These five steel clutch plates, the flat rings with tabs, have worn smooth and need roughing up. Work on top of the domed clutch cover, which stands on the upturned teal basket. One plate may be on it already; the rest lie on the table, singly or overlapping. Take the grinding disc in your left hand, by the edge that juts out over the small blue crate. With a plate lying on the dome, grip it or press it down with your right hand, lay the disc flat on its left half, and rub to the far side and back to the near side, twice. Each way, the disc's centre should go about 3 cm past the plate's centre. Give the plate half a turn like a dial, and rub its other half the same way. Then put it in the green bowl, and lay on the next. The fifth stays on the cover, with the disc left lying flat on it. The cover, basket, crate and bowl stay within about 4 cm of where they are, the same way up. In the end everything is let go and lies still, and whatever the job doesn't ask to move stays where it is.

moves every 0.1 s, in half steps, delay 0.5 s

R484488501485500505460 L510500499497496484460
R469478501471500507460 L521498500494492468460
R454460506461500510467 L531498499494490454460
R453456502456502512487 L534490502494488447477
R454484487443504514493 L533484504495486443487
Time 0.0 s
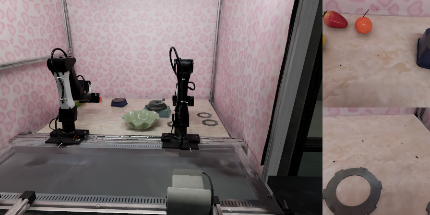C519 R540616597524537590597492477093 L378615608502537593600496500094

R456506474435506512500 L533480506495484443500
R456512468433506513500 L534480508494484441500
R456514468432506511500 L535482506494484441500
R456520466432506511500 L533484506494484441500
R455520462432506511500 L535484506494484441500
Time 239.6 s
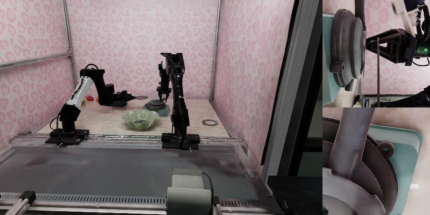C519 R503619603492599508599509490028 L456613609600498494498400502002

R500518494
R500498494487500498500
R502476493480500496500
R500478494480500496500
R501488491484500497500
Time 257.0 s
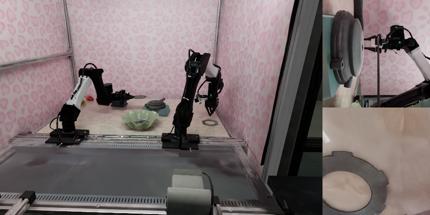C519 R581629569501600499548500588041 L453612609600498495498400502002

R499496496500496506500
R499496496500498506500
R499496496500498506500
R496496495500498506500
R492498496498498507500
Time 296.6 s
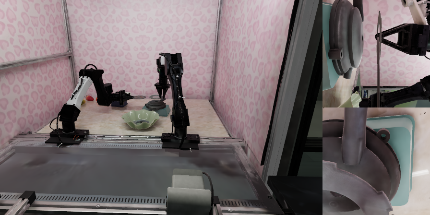C519 R501612603495600503596506473020 L453612607599498488498400503002

R498556488492496496490
R499546484495498497490 L527500487
R499530490 L554498473500502500499
R498518494 L558498471
R499516496 L568500468
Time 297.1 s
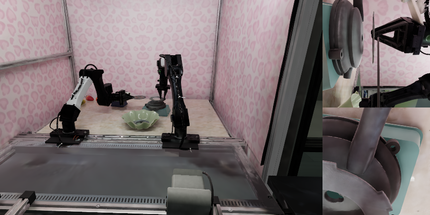C519 R502615604494600502599506492020 L453612607599498488498400503002

R498516494 L563504474498498501499
R498516494 L564508476
R498516494 L544508488
R498516494 L535518491498494501499
R498516494 L525526499500492500499
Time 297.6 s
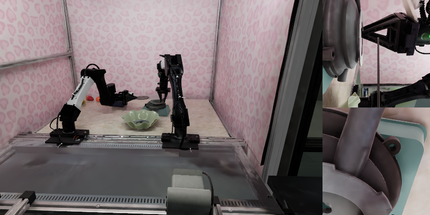C519 R502619603495600501600505492020 L460611603599498484498400503002

R498514494 L523534499499492498499
R499514496 L521540500497492499499
R499514496494500500490 L518542498497494499499
R498514494494498500490 L512546498496496501499
R498514494 L507542502497498503499
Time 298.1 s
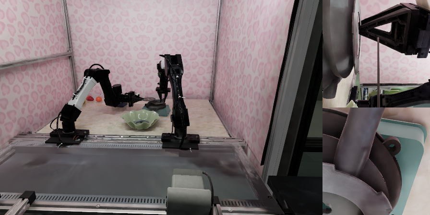C519 R502619603495600501600505492020 L471612597598498483498400503002

R499514496 L504542505
R499514496 L504544505497498505499
R499514498 L504550505495498506499
R499512498 L504548505495498506499
R499512498 L504542505497498505499
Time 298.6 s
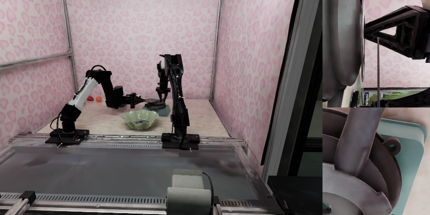C519 R502619603495600501600505492020 L473615597599497485498400502002

R499512498 L504538505497498505499
R499512498 L504534505
R499512498 L504532505495498504499
R499512498 L504532505493498504499
R499512498 L503530503493498504499
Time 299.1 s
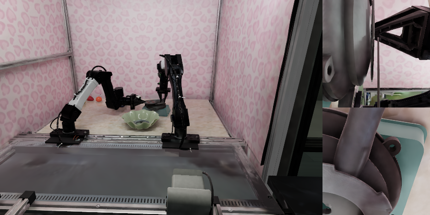C519 R502619603495600501600505492020 L473617597599499485499400502002

R499512498 L500530500491498505499
R499512498 L499528498489498505499
R499512498 L499528498489498505499
R499512498 L499526498487500506499
R499512498 L497526499487500506499
